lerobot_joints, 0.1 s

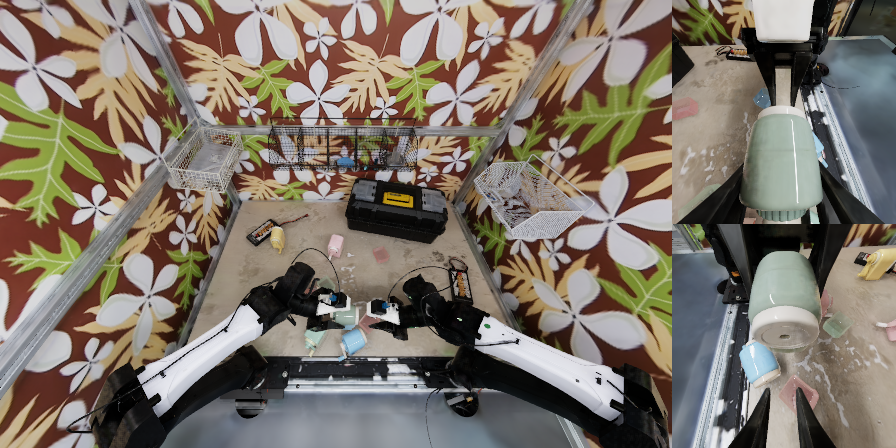R joints 48 54 30 -21 -28 -25, 119 -47 133, 5 77 -63, 100 -7 -1, 26. L joints -40 59 36 -26 42 37, 129 48 157, -7 -82 -57, -100 8 1, 57. Camera -44 63 795, 63 0 -78, 0 -100 0
{"right_j1.pos": 47.8, "right_j2.pos": 54.0, "right_j3.pos": 30.1, "right_j4.pos": -20.5, "right_j5.pos": -28.0, "right_j6.pos": -24.7, "right_grip.pos": 28, "left_j1.pos": -39.9, "left_j2.pos": 58.9, "left_j3.pos": 35.9, "left_j4.pos": -25.9, "left_j5.pos": 41.6, "left_j6.pos": 37.2, "left_grip.pos": 61}

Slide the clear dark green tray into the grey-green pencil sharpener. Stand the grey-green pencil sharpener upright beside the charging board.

{"right_j1.pos": 48.3, "right_j2.pos": 53.3, "right_j3.pos": 29.7, "right_j4.pos": -19.8, "right_j5.pos": -24.5, "right_j6.pos": -21.4, "right_grip.pos": 72, "left_j1.pos": -39.4, "left_j2.pos": 55.8, "left_j3.pos": 35.3, "left_j4.pos": -24.5, "left_j5.pos": 39.9, "left_j6.pos": 32.6, "left_grip.pos": 17}
